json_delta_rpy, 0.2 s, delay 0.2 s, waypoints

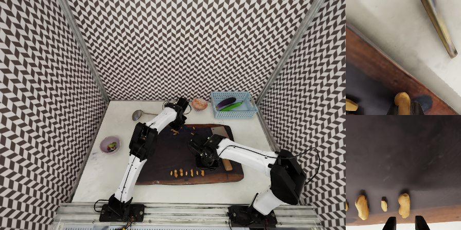R 194 -87 81, 0 0 -100, 4 -100 0, 22. L 476 34 52, 27 -15 -95, 70 -65 30, 14. Camera -101 74 865, 63 0 -77, 1 -100 1

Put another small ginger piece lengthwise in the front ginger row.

{"right": {"position": {"x": 15.0, "y": 0.2, "z": 5.0}, "rotation": {"roll": 0.1, "pitch": 0.0, "yaw": -5.9}, "grip": 0.33}, "left": {"position": {"x": 0.0, "y": 0.0, "z": 10.0}, "rotation": {"roll": -0.6, "pitch": 0.2, "yaw": 0.0}, "grip": 0.00}}
